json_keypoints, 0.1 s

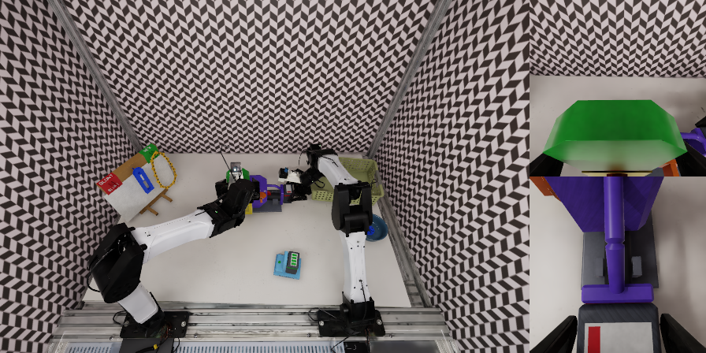R 462 -145 71, -2 60 -80, 100 1 -2, 77. L 407 50 214, 94 3 -35, 3 -100 0, 93. Camera -111 -40 878, 63 0 -78, -1 -100 0
{"right": {"points": [464.7, -216.2, 167.0, 414.0, -145.1, 71.5, 510.7, -144.2, 69.8]}, "left": {"points": [295.1, 46.7, 256.1, 409.0, -6.4, 213.6, 405.5, 106.9, 213.9]}}

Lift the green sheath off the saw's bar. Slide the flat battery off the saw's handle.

{"right": {"points": [464.3, -216.6, 172.9, 415.2, -145.2, 77.0, 511.2, -144.5, 76.5]}, "left": {"points": [298.5, 47.9, 256.2, 412.3, -6.1, 214.5, 409.7, 107.2, 214.5]}}
